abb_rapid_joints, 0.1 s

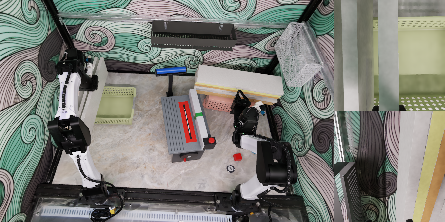R joints 1 96 36 58 4 90, 463 -311 216, 100 -6 -1, -1 0 -100, 29. L joints 13 116 121 -74 5 10, 451 390 225, 36 0 -93, 3 -100 1, 15. Camera -122 28 1000, 51 0 -86, 4 -100 2
T_ROB_R: MoveAbsJ [0.8,95.6,36.4,57.9,4.5,90.0], vmax, fine, tool0;
T_ROB_R: g_MoveTo 29.3;
T_ROB_L: MoveAbsJ [13.3,115.6,120.5,-74.4,4.5,10.0], vmax, fine, tool0;
T_ROB_L: g_MoveTo 15.2;

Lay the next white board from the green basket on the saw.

T_ROB_R: g_MoveTo 30.2;
T_ROB_L: MoveAbsJ [13.0,114.4,122.2,-72.1,4.7,9.7], vmax, fine, tool0;
T_ROB_L: g_MoveTo 0.0;
